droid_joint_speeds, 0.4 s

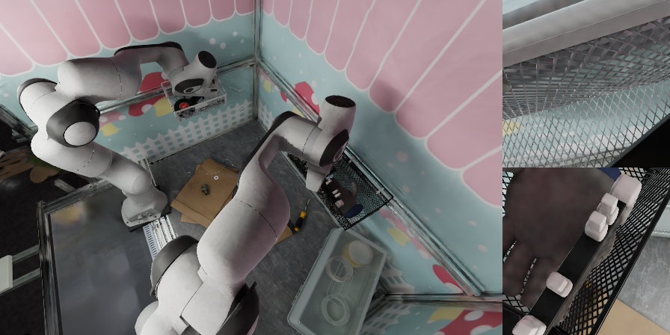R joints 16 18 6 -80 -12 91 127, 603 -113 442, -4 -20 -98, -86 -50 13, 78. L joints 32 -15 -12 -135 30 114 -24, 396 537 363, -21 46 -86, 94 -16 -31, 78. Camera 232 -302 1087, 25 44 -86, 87 -49 0

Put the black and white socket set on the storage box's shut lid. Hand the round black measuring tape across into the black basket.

[-0.05, -0.22, -0.02, -0.35, 0.25, 0.30, 0.27, 0.01, -0.03, -0.20, 0.09, -0.18, -0.09, 0.33, 0.17, 0.06]
